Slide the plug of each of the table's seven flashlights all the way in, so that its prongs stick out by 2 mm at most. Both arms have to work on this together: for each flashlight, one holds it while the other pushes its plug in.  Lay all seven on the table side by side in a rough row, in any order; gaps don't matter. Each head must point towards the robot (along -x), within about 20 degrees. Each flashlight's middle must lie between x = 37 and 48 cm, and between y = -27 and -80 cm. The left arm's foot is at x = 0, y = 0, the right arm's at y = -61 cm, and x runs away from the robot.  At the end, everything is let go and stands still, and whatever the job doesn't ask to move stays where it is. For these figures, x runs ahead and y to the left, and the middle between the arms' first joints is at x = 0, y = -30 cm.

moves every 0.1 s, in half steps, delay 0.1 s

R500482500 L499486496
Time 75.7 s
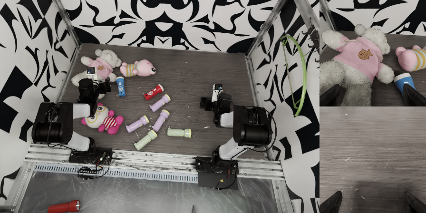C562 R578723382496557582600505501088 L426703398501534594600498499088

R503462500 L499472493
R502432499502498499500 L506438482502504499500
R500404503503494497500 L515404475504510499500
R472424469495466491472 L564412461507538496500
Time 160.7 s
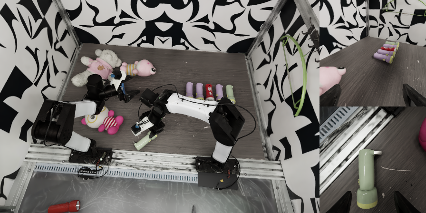C562 R491710323463589472437498578059 L478686377591511541541499409086

R499486480488496502500
R499486483491496502500
R498490488494498502500
R501496492
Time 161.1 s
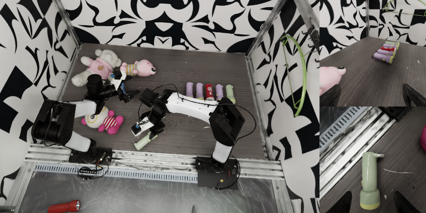C562 R491708321462587468436500577059 L478686377591511541541499409086

hold
hold
hold
hold
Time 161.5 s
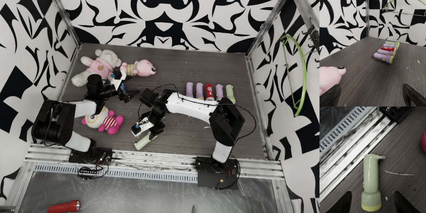C562 R491708320462587467435501576059 L478686377591511541541499409086

hold
R501512494502498499500
R501522489502496499500
R493550482
R486576483
R479586486
R474588493
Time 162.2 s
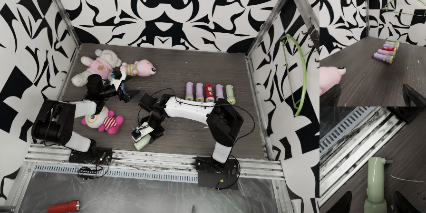C562 R490714316464587465433502574059 L478686377591511541541499409086

R474568500503504500500
R478552505504506502500
R484534508504506502500
R492526509503506500500
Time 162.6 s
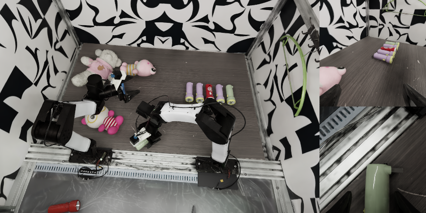C562 R487724314464586465433502574059 L478686377591511541541499409086

R496520508503506497500
R501518507502504496500
R504518505502504496500
R504518505501504494500
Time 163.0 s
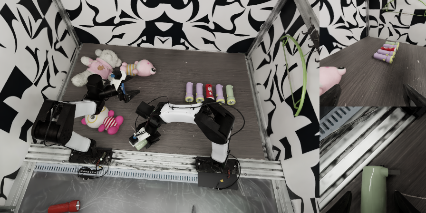C562 R486724314463586465433501574059 L478686377591511541541499409086

R504516505
R504510505
R501504504
hold
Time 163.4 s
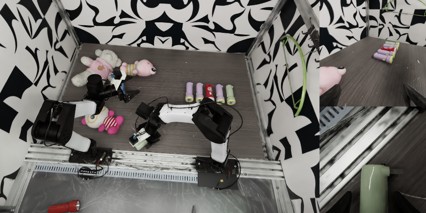C562 R487726315464587466434502575059 L478686377591511541541499409086

hold
R500500500500500500460
R500500500500500500460
R500500500500500500476
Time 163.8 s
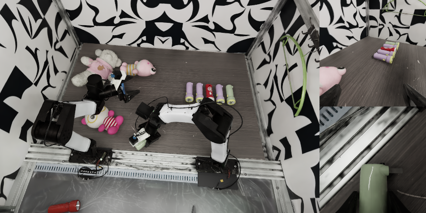C562 R487726315464587467434502575036 L478686377591511541541499409087

R500500500500500500483
R502500499500500500483
R500500500500500500483
R500480500
R500462500
R501416502
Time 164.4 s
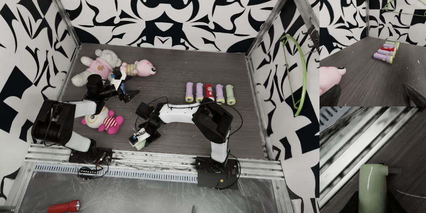C562 R487726315464587466434502575036 L478686377591511541541499409087

R499372506
R519366539500510513490
R546382569497522518490
R584422600491534520490 L501500502
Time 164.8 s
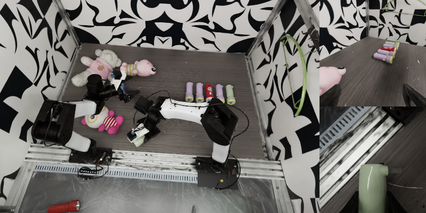C562 R488711320460586469438500578036 L478686377591511541541499409087

R602448618486538521490 L503502500
R604458619486538527490 L535510492497510500500
R596456615488534533490 L567518484494518499500
R589450616491534536490 L606532475487526500500
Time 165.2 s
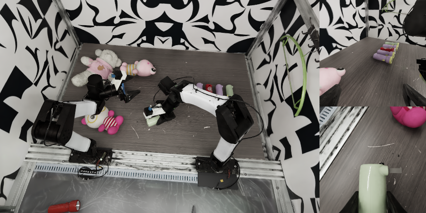C562 R506707343446581477463502593036 L482686376592510537537500407087

R586446615492532538490 L625542473483530501500
R578446612493530536490 L623542477482528500500
R570450611493528536490 L616538481482526500500
R545460574496518529490 L579530490484516500500
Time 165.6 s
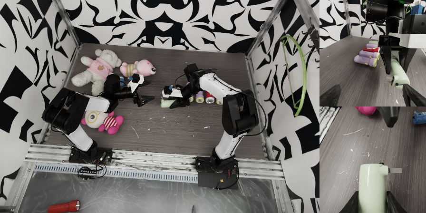C562 R522703364432572489485501599036 L503692371598513518519493402087

R523466544496510524490 L549520494487508500500
R503468513498502517490 L520514499492502499500
R491470502499498514490 L508514504493500501500
R494474502502496512490 L504516505493498501500
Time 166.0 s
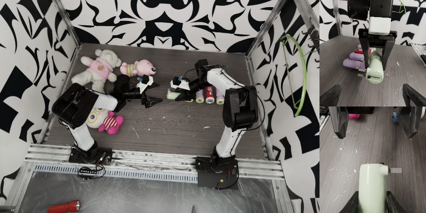C562 R526702369427568491491503600036 L509692370598512513514491401087

R494476502502498512490 L503516503491498502500
R495476504503498510490 L503516503491498502500
R495478504502498509490 L503518503493500504500
R495480504504498507490 L503516503494500502500
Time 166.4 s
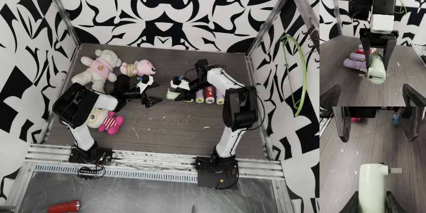C562 R525700369426566491490503599036 L509693370598512514515490402087

R497486503502498506490 L501510502
R500494500 L502506499
hold
hold
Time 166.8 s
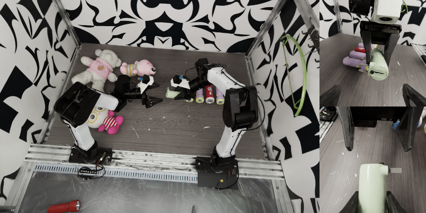C562 R525699369424564490489502599036 L509694370598513513515489402087

hold
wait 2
L514500499514502501500
L528498500528506503500
L550496501538508505500
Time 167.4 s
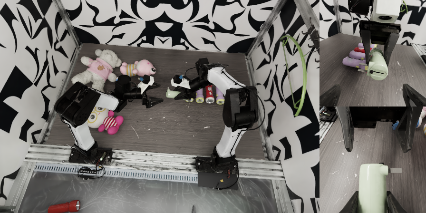C562 R525698369424564491489502599036 L511694370598513512514492401087

L561496505543508506500
L548500508532504505500
L529508507519502505500
L508512501509498505485
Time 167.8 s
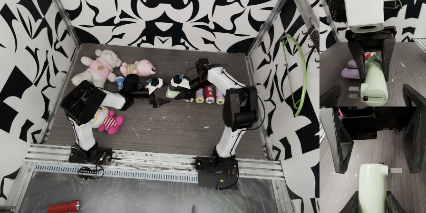C562 R525698369424564491489502599036 L520693370599512510509509401087

L502510493505498503485
L499508493504498502460
L498506494504500502460
L495506494501500502460
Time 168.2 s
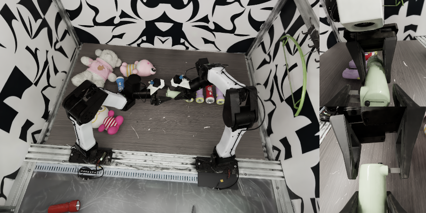C562 R525698369424564491489502599036 L521693370599513511509510401048

L493506498501500502480
L492506499501498502481
L492506499501498502481
L493506498501498502481
L495506497
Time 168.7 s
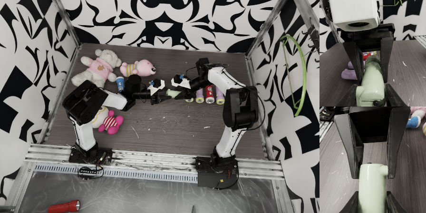C562 R525698369424564491489501599036 L521694369599513510509511401037

L495506497
L497504497
L497504497
L497504497
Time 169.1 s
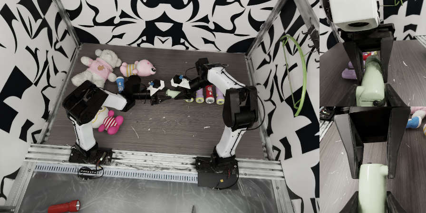C562 R525699369424564491488501599036 L520694369599513511510511401037

L499504498
L500504497
L500504497
L499504498
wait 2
